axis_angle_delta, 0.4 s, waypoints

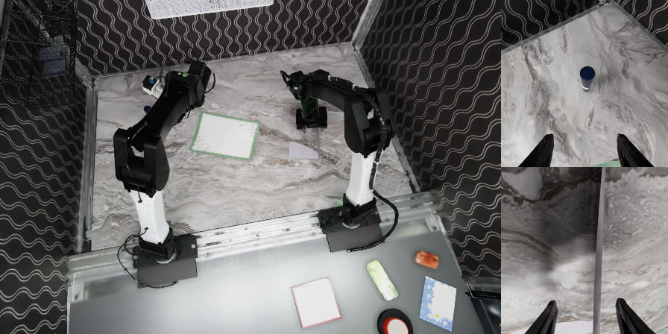R 338 -266 29, -10 -28 -96, -24 -92 29, 59. L 432 234 147, 38 60 -71, 84 -54 -1, 62. Camera -111 50 889, 37 -7 -93, -18 -98 0

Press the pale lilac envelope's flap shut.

right position: 0.3 3.0 0.4; rotation: 0.96 -0.29 0.02 24.8; gripper: 6.4
left position: 0.0 0.0 0.1; rotation: 0.58 0.74 -0.35 0.6
